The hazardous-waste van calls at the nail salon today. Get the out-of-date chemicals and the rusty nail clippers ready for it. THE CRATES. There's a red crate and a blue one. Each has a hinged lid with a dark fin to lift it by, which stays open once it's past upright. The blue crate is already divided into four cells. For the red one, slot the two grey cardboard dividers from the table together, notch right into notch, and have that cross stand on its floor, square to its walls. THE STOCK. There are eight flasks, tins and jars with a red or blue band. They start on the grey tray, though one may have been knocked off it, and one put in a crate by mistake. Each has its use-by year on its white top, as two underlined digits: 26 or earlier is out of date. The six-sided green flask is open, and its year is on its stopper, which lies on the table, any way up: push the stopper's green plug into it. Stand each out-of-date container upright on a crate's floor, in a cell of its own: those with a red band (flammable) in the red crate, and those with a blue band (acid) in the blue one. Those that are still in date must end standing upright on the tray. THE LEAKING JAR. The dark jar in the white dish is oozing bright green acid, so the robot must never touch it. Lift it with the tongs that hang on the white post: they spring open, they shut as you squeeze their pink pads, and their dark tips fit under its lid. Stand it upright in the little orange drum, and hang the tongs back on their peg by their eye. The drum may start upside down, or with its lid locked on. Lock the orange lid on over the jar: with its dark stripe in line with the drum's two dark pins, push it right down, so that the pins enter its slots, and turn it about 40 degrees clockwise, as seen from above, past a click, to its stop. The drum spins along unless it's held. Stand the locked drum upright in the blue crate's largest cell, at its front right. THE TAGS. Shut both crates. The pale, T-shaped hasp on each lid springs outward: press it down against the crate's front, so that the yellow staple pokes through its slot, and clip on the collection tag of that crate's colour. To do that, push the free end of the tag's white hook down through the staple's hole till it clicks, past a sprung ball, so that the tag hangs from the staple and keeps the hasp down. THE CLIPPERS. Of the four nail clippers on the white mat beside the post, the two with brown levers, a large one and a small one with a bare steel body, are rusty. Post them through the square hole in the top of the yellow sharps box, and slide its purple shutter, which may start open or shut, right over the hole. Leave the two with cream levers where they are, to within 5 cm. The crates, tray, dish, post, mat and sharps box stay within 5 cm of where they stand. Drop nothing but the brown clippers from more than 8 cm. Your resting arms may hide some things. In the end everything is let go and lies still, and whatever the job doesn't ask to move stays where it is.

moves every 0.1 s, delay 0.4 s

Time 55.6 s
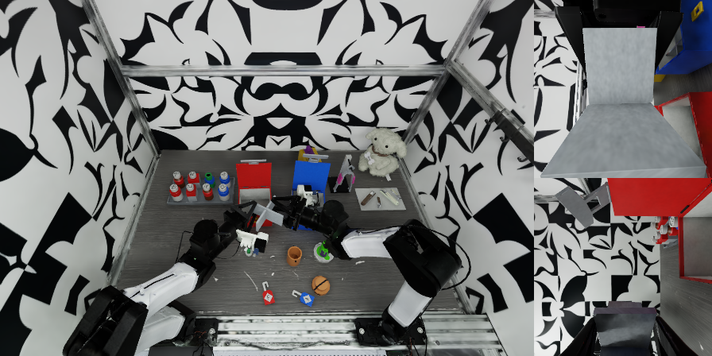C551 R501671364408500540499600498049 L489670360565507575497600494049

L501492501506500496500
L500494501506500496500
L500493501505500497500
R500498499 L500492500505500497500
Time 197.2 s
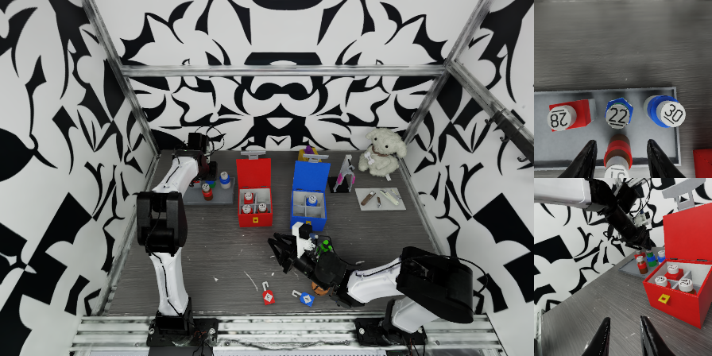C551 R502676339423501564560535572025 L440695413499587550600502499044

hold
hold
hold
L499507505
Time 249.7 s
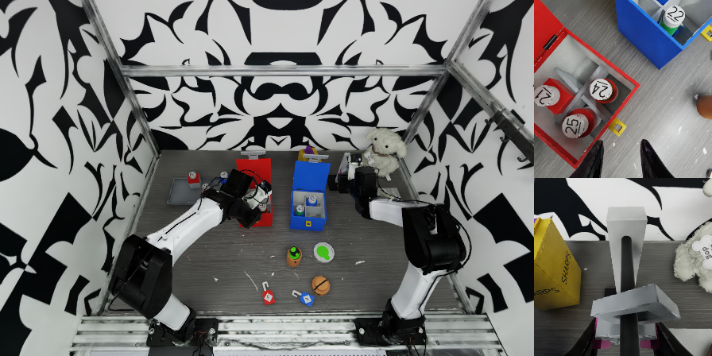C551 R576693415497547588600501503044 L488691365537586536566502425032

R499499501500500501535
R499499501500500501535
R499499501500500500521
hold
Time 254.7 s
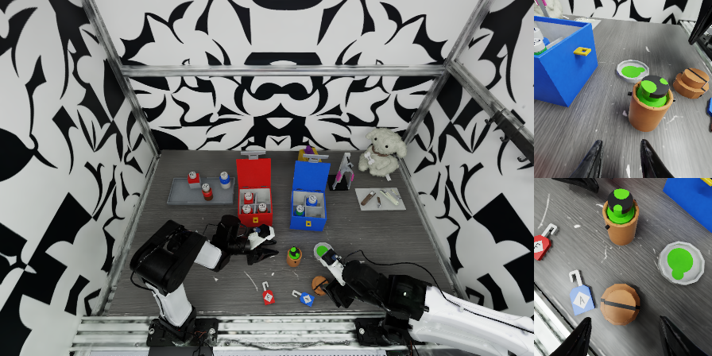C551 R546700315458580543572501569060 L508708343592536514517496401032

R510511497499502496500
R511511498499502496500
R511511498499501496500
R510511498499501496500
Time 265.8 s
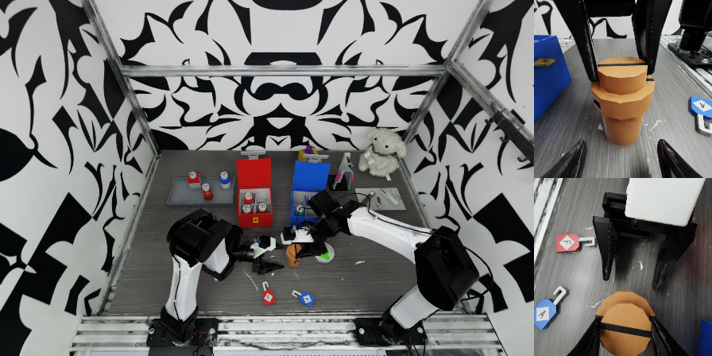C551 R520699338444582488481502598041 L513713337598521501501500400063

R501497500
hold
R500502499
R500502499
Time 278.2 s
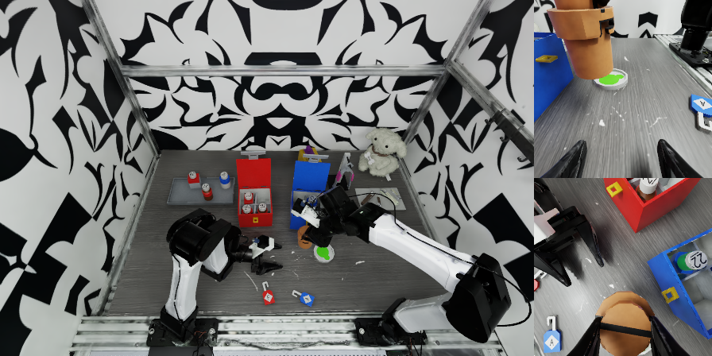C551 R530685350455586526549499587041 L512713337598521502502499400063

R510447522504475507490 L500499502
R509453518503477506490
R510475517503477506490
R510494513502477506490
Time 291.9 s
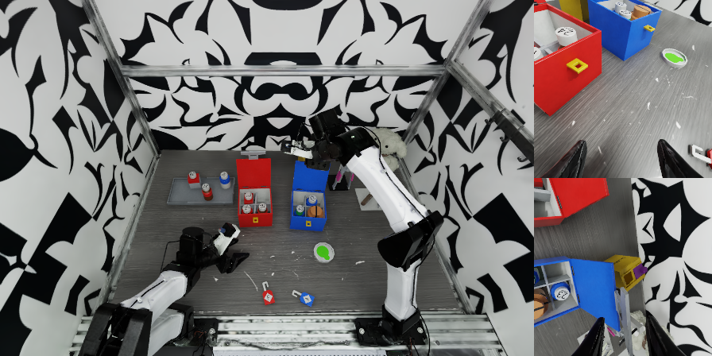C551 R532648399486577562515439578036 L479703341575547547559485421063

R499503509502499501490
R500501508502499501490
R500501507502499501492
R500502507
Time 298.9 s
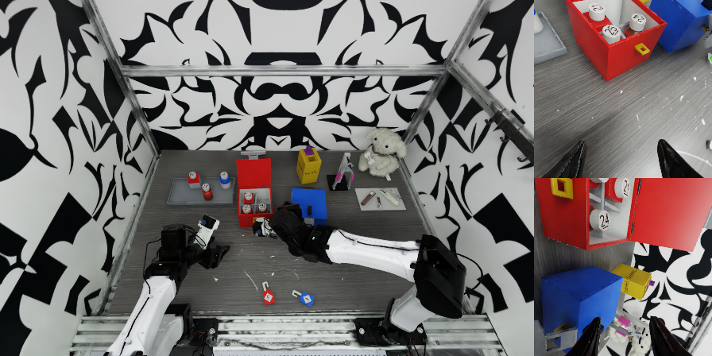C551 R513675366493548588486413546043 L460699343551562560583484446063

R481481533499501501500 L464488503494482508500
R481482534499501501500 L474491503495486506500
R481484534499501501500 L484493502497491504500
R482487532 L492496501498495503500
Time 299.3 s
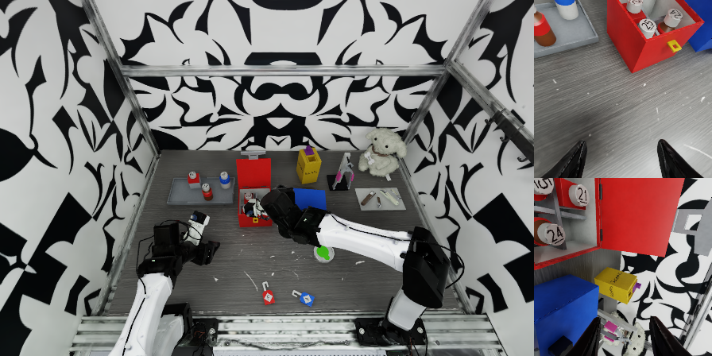C551 R508666376495545589492411544043 L451697344537569562591487460063

R486495524 L494495501500496502500
R489498520497499498500 L495493502501497502500
R490501519497499498500 L495492503501497502500
R489500520 L496492503502498502500
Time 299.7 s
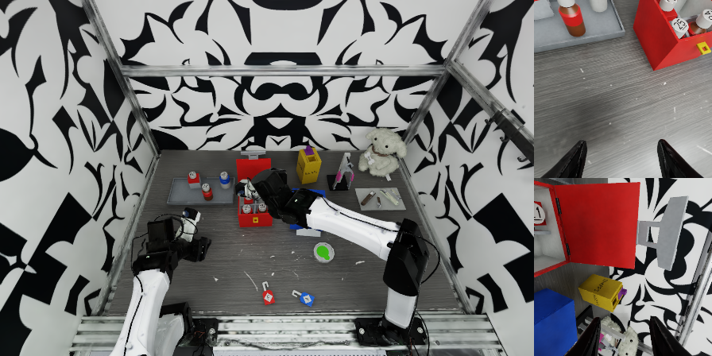C551 R501656386496542591497409542043 L444696344527574562595489471063

R491501518498499499500 L497493503
R493503516 L498497501
R493505514
R493505514
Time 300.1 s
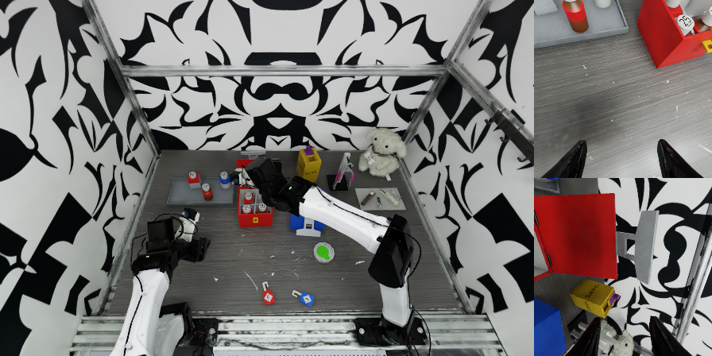C551 R498651391496542591499409542043 L443695344525575562596490474063

R493506514498499499500
R493506514
R494506513
R495507511
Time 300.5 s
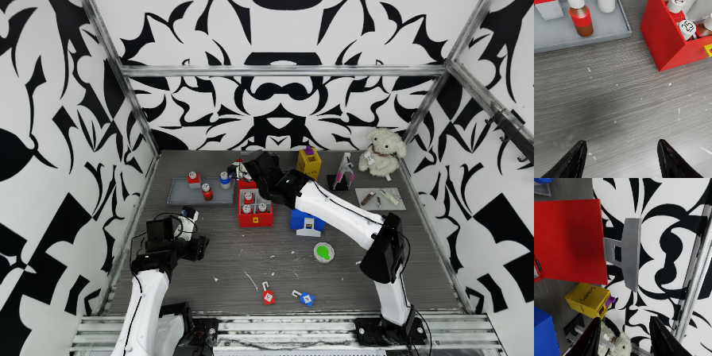C551 R496649394497542591500409542043 L442694344523574563596491474063

R496509509
R497510508
R497510508
R496510509
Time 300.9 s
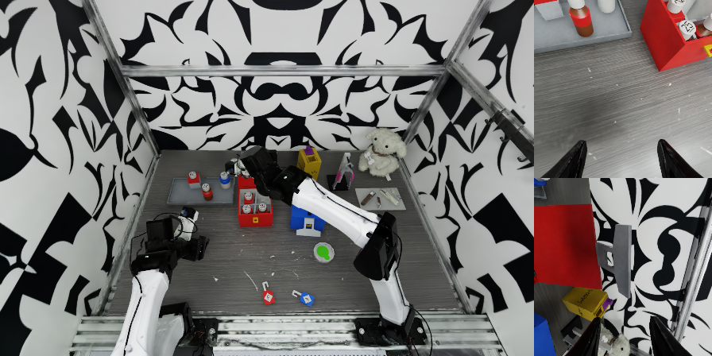C551 R495647396497542591500409542043 L442694344523574563596492474063

R497509508
R497506505
R498501501
R498497500
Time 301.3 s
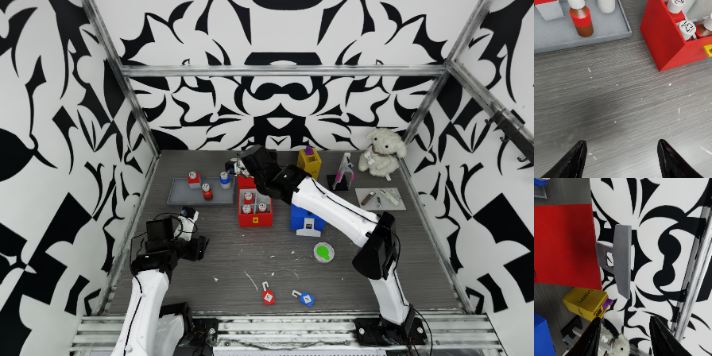C551 R495648397497543590499410543043 L442694344523574563596492474063

R499496500
R500496500
R500498500
hold
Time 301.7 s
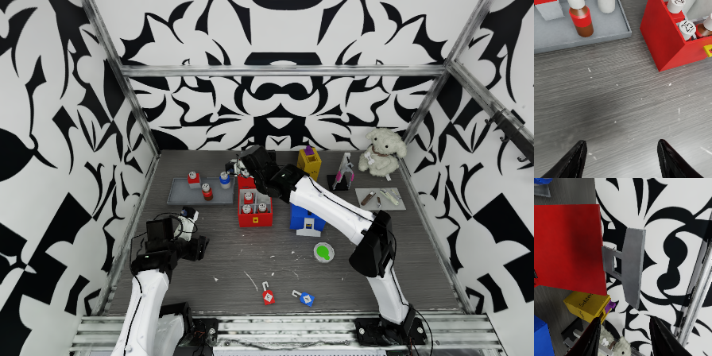C551 R494650398497544590498410544043 L442694344523574563596492474063

hold
R498503509
R496507518
R496511525
R498516527
R499516525
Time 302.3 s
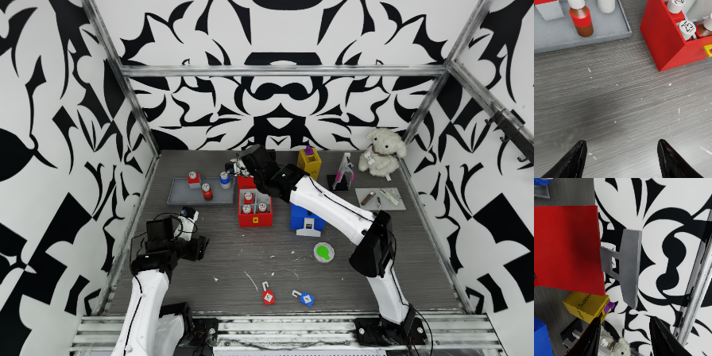C551 R494650398496544590498410544043 L442694344523574563596492474063

R497513523
R496506515501499501495
R497502508502499501495
R498500503501499501490
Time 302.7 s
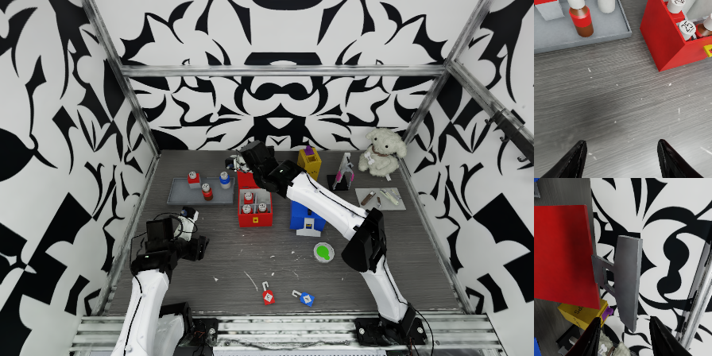C551 R494653405497544590498410544043 L442694344523574563596492474063

R498500502501499501490
R499502501500500500493
R499502501
R500502501
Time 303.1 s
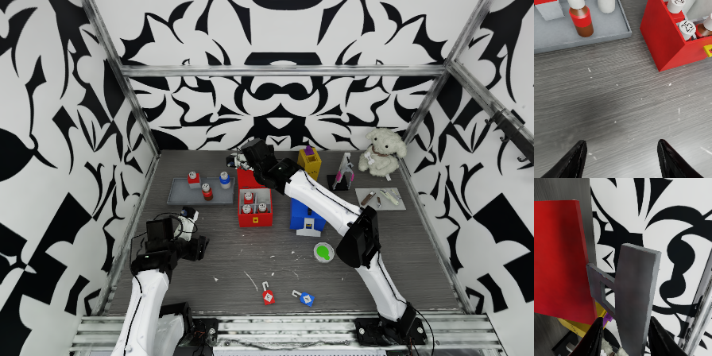C551 R493655410497544590498410544037 L442694344523574563596492474063

R500502501
R500503501
R500502491
R501503481
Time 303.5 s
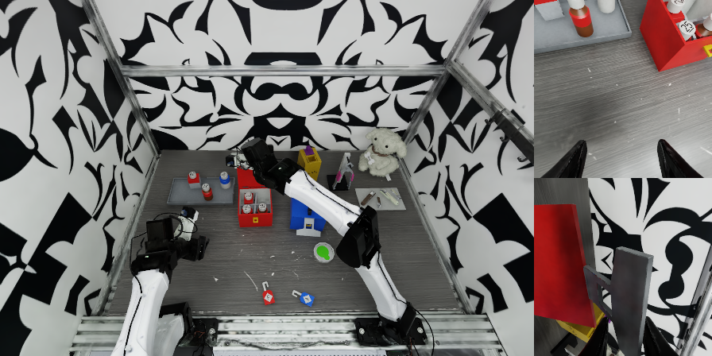C551 R493655410496543590498410543029 L442694344523574563596491474063

R502504468500500500495
R504492458502501502495
R502479451505501506491
R502474450506501508493
R502478462505502508500
R503489464504502506495
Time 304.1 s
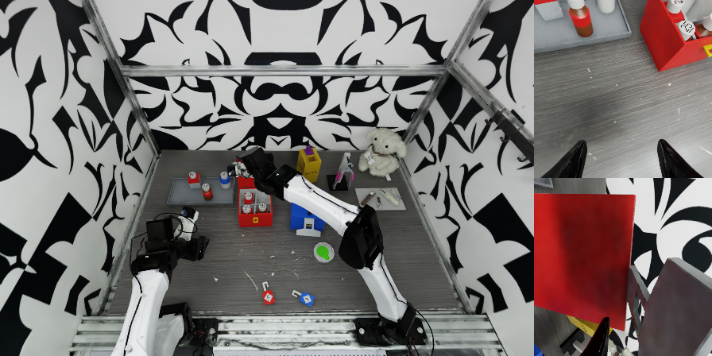C551 R494664406499548588493412548025 L442694344523574563596491474063

R505499465503503505495
R507500469503503504500
R505499468504503505500
R505499468505503506500
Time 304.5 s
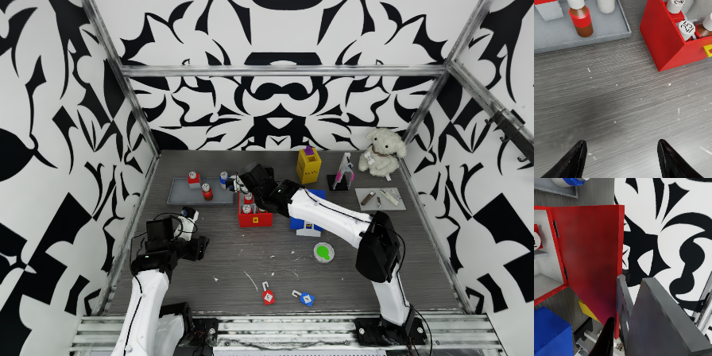C551 R493663392496546589494411546017 L442694344523574563596491474063

R505495472505503507500
R504499472504503507508
R504509467502502505507
R504509469501501504505
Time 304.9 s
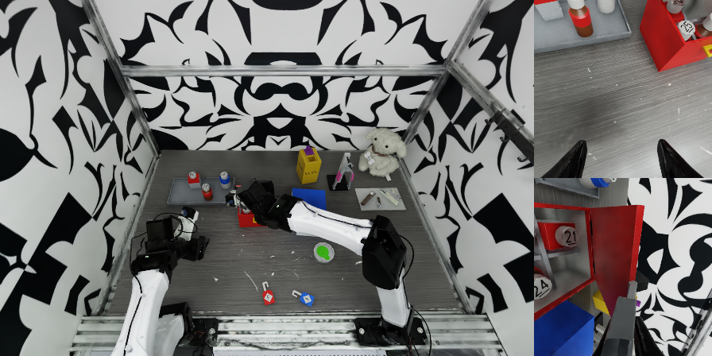C551 R494671383497547588492412547013 L442694344523574563596491474063

R504511475503504505505
R504513478503506507500
R504511480503505506500
R504517482503509507500
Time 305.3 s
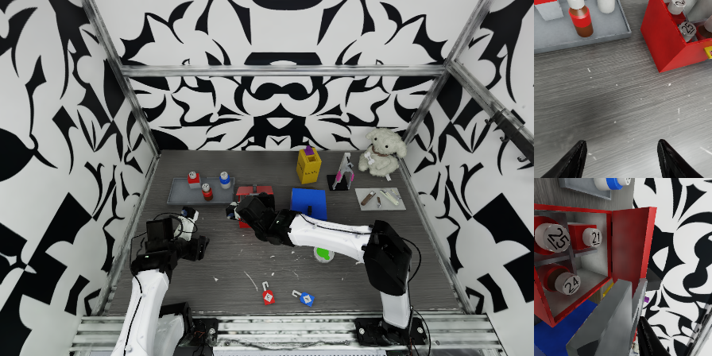C551 R495677375497546589494411546021 L442694344523574563596491474063

R504523485503513508500
R503523487503513508500
R504530489502513507500
R505530491501513508500
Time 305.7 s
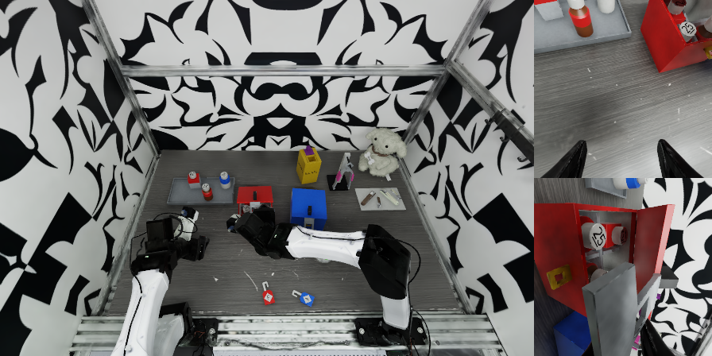C551 R495684369499546589496411546025 L442694344523574563596491474063

R504530493501512509507
R503530495501512510507
R502526497502510511508
R501522498504510512500
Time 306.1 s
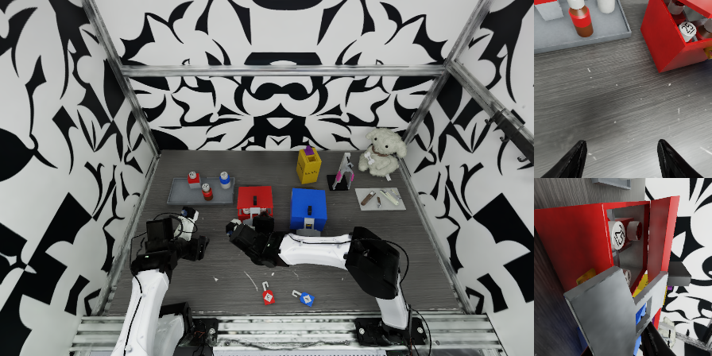C551 R495692366506544590507410543026 L442694344523574563596491474063

R501511499504507509500
R501503498504505506500
R502498497503503503500
R502497497503502502500
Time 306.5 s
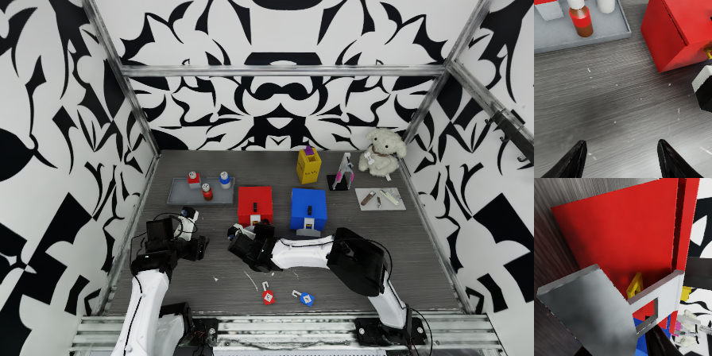C551 R496704365511546588519412544035 L442694344523574563596491474063

R502494489503502501508
R501491482502502500508
R501489478502501499505
R504490483
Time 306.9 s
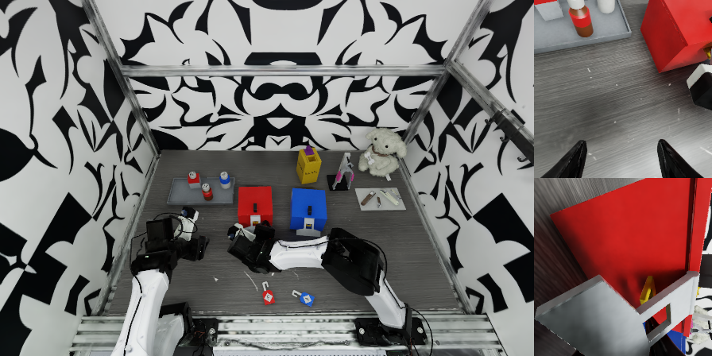C551 R496706365511546588526413542036 L442694344523574563596491474063

R505487487
R504487486
R502485485
R501485484
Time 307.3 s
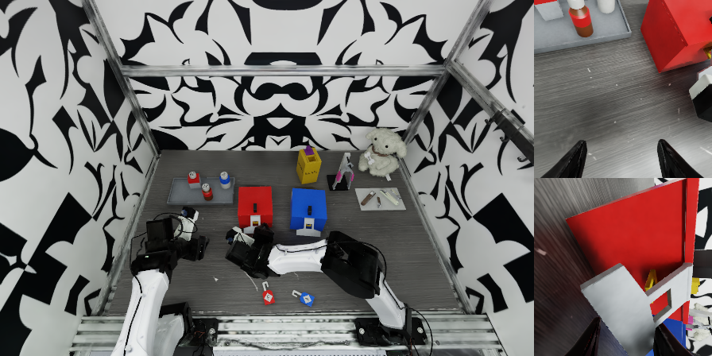C551 R495706361511544589527413540043 L442694344523574563596491474063

R500484484
R500484484
R499484484
R499485486
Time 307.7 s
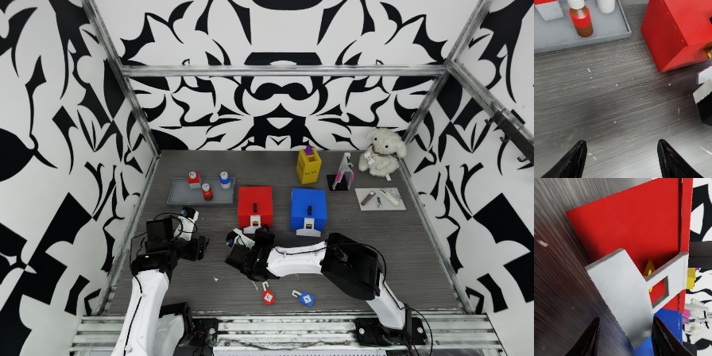C551 R496706360513543590527412538044 L442694344523574563596491474063

R501484492
R502484496
R502484498
R502484498
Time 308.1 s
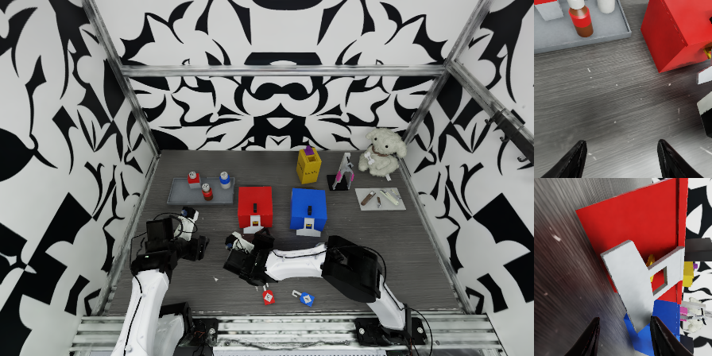C551 R495705356513543590526411539044 L442694344523574563596491474063

R501484498
R501485498
R500489498
R500496498
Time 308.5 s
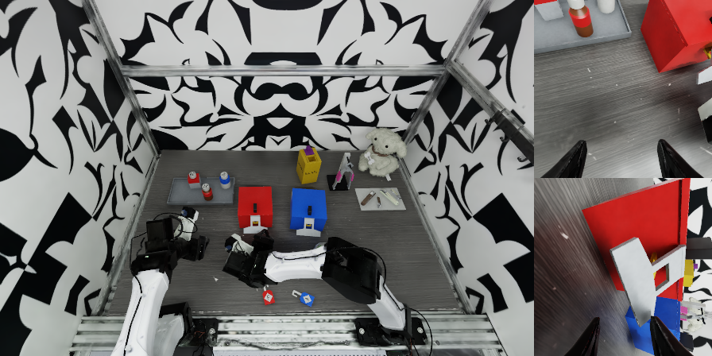C551 R495705355513543589525411539044 L442694344523574563596491474063

R500502498
R500503499
R500503499
R500503500
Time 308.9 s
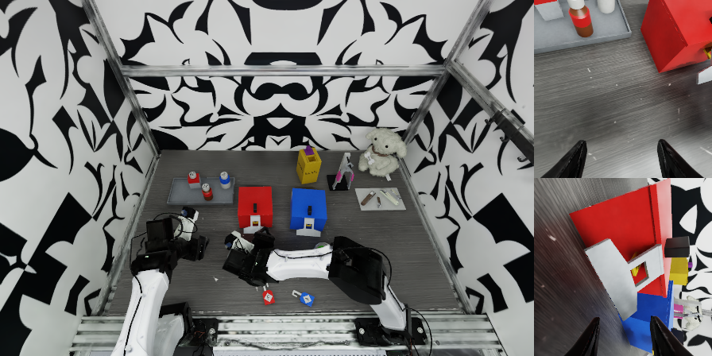C551 R495700355512543590527412538044 L442694344523574563596491474063

R500503500
R500503500
R500503500
R500503500
R500502500
R500503500
R514500495498503504500 L511503494494498500495
R528498490496506508500 L521506488489495501495
R538496486495508511500 L526508483486493501490
R543489485495510514500 L522512479483489502491
R544487486496512516500 L517515477480485503494
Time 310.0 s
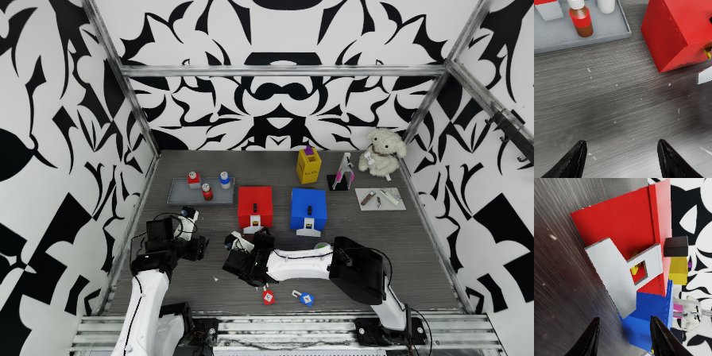C551 R495700354512543589527412539044 L443694344523574563596491474063

R544491486495512515500 L515516478480484504500
R546494486495512515500 L515516478480484504500
R548496486494512514500 L514516477480483505500
R547496487494512514500 L513515477481484506500
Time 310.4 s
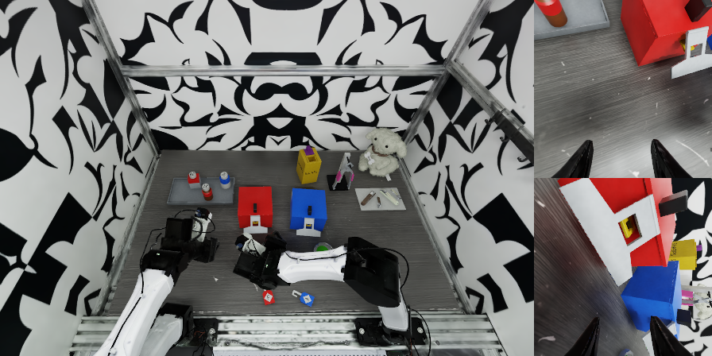C551 R505700350513548587538417540044 L454694340525579555596488473051

R548495492494512514500 L514512478482484506500
R550496495494512514500 L514513477482484506500
R551498497494512513500 L514513477482485506500
R550498501495512512500 L514513477482486507500
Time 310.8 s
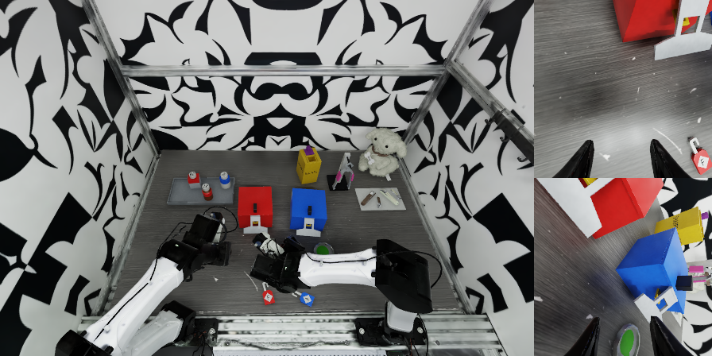C551 R518697345514554583554426540044 L464698334521589541597485482050

R548499504495511512500 L515513477482486507500
R548500506494510512500 L516512476482487507500
R532501505496507509500 L507510480486490506500
R529500505496505509500 L507509479486491506500
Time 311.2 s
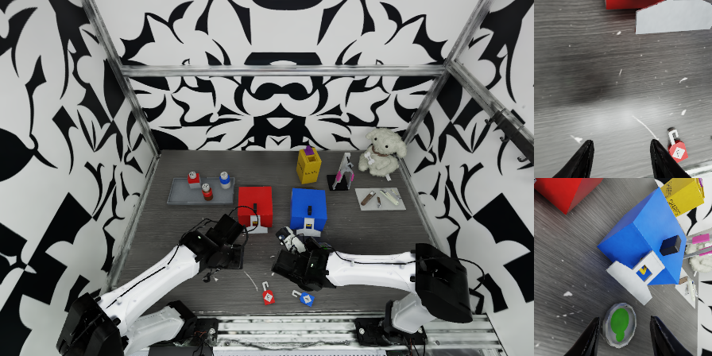C551 R533694343514560579569437536044 L473701329516595527599485494050

R531501506496505509500 L510510477485491506500
R541501507495506510500 L517511474482491506500
R530499506496504508500 L509510478485493506500
R526499505496503509500 L508509478485492506500
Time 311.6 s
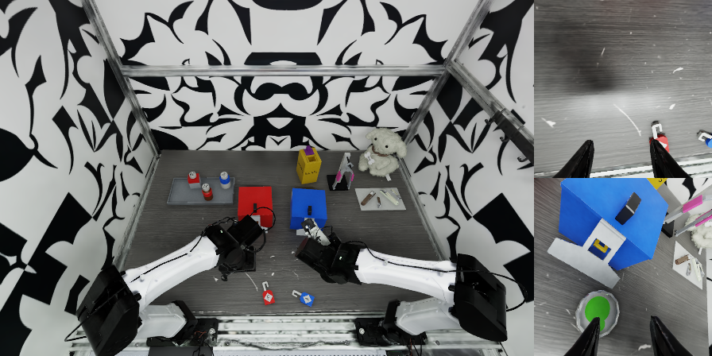C551 R547693345516565574580447529044 L480703324513598515599487504050

R527502505496502508500 L508509476485492507500
R533503505495504509500 L511510475484493507500
R528501505497503508500 L509510476485494507500
R512501503497499505500 L505509477485494508500
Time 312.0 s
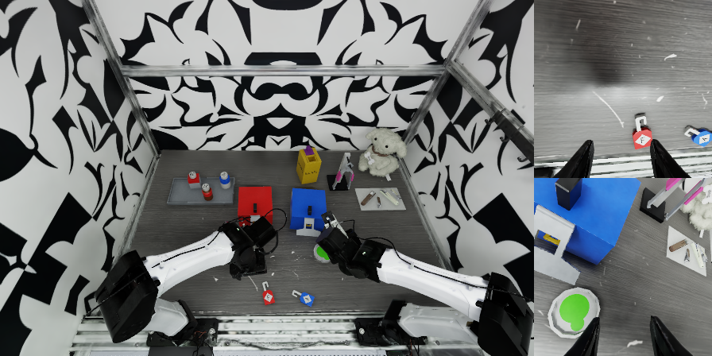C551 R559692347515569571587457523044 L488705320512599504599487512050

R502504500498497502500 L503508478486495508500
R498505500498496501500 L502507479487495508500
R499504500 L498507481489496508500
R500503500 L496506482490496508500
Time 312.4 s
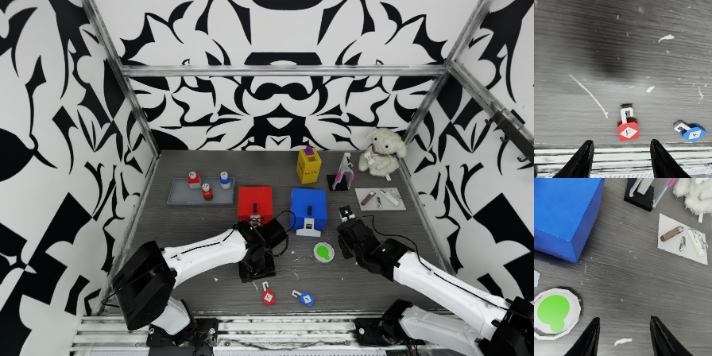C551 R569691349514572567593466517044 L495706316512599494598489518050

R501503501 L495506483490497508500
R501502501 L495506484491497508500
L494506484491498508500
L493506484491498509500
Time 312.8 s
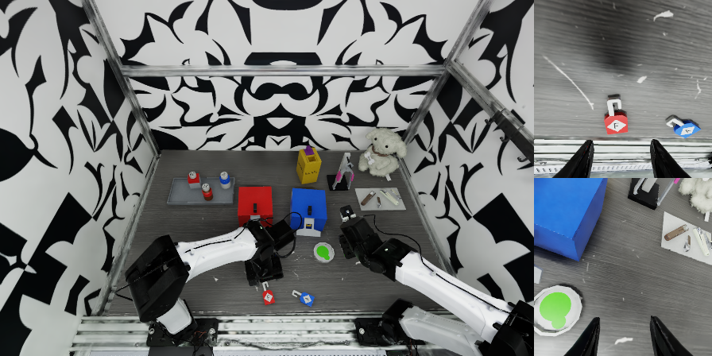C551 R569691349511574566593468520044 L499707313512598486597491522050

L491506486493499509500
L489505487494499509500
L486505488495499508500
L486505489495500508500
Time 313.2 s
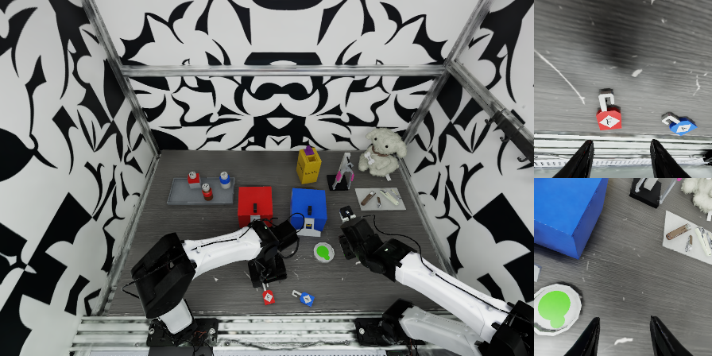C551 R569692349511574566592468521044 L502708312513597481596492525050

L486505489495500508500
L486505489495500508500
L487505490496500508500
L489504492497500506500
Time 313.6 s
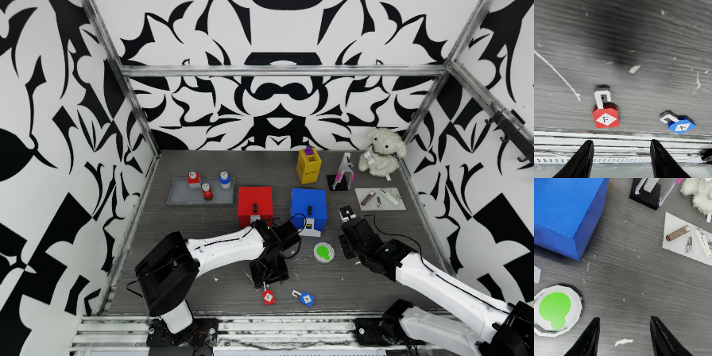C551 R569692349510574566592468521044 L503708311513597480596493526050

L492502495498500504500
L495501498
L497501500
L498501501
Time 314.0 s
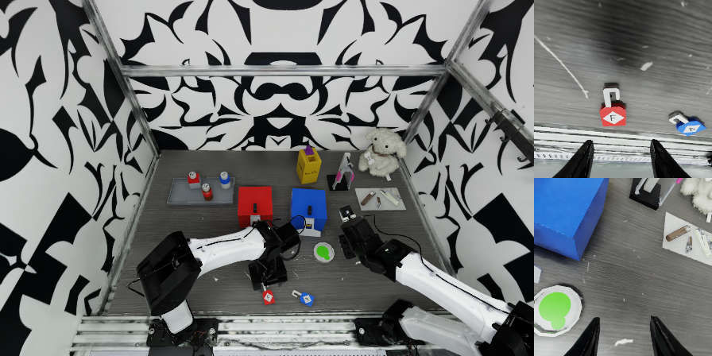C551 R569692349510574566592468521044 L501709309509597477597497526050

hold
hold
hold
L500510498
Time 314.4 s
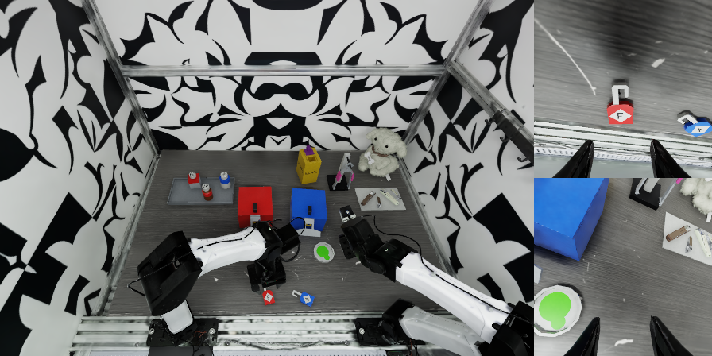C551 R569692349510574566592468521044 L500709308506597475597500526050

L501517495
L501521493501501500500
L504519494
L507515497502501497500
L507512500502500497500
L507511500502500497500
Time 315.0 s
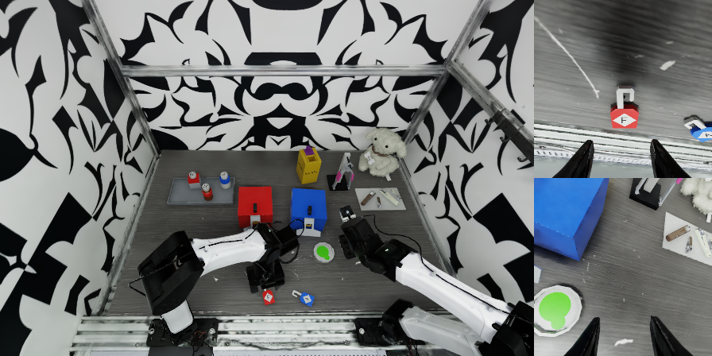C551 R569692349510574566592468521044 L498712307505596474597502526050

L506510500
L506510499
L506511499
L505509499
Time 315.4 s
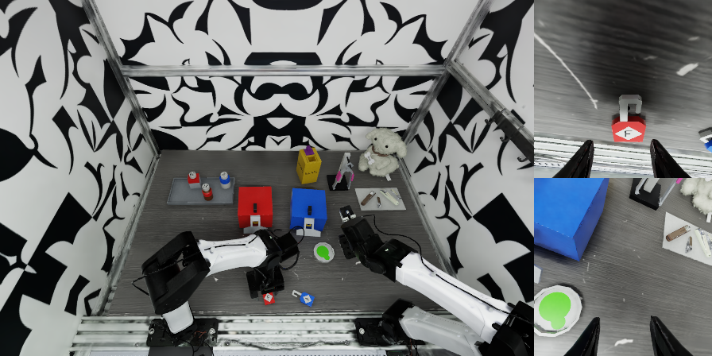C551 R569692349510574566592468521044 L498716305504597474597502525050

L504506499
L504503500
L504501500
L504501500
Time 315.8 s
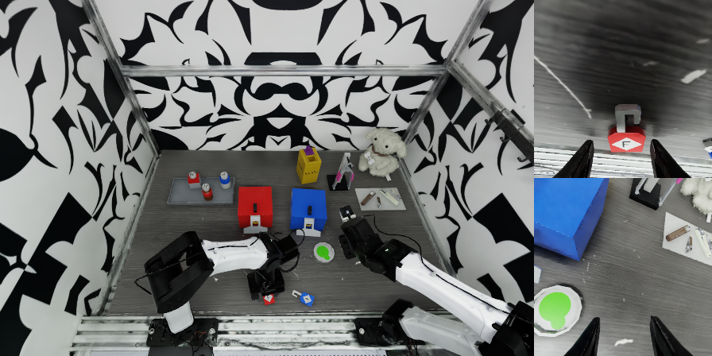C551 R569692349510574566592468521044 L499719305505597475597502525050

L503501500
L503501500
hold
hold
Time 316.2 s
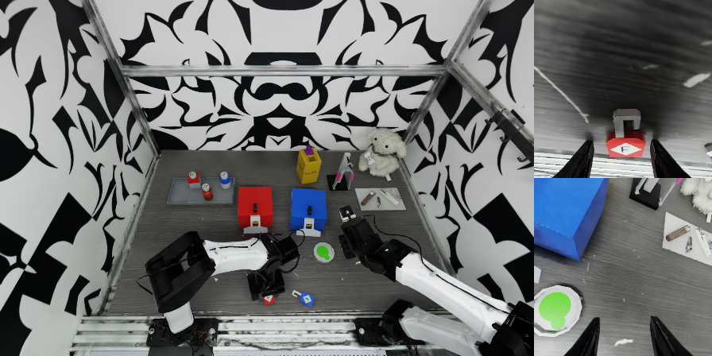C551 R569692349510574566592468521044 L499720305505597475597501525050

hold
L501500500500500500495
L501500500500500500495
L501500500500500500492
